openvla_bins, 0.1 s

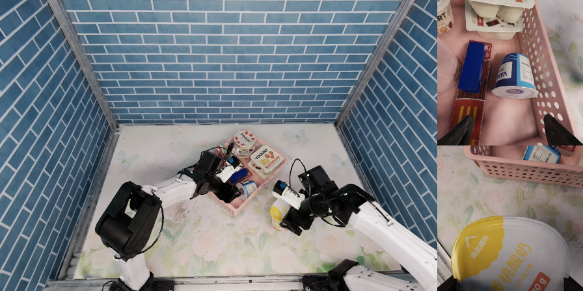R 232 225 767, -33 41 85, 60 -60 53, 85. L 50 159 892, 62 25 74, 59 48 -65, 79. Camera 874, 1 -64 -77

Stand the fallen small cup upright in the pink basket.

127 127 127 128 128 128 199 128 128 128 128 128 129 216
